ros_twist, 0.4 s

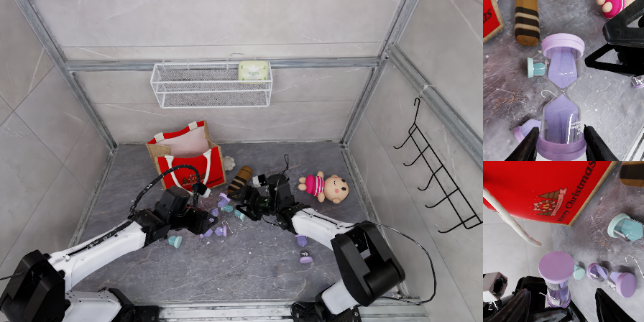R 318 -33 158, 33 86 -40, -12 -38 -92, 65. L 271 55 139, 38 -60 -70, -56 -75 34, 43. Camera -110 -51 897, 64 -1 -77, -2 -100 -1

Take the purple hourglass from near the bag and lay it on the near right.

right_twist: {linear: {x: 0.022, y: 0.050, z: -0.022}, angular: {x: 0.00, y: -0.01, z: 0.03}}
right_gripper: {position: 0.066}
left_twist: {linear: {x: 0.000, y: 0.000, z: 0.000}, angular: {x: 0.00, y: 0.00, z: 0.00}}
left_gripper: {position: 0.000}
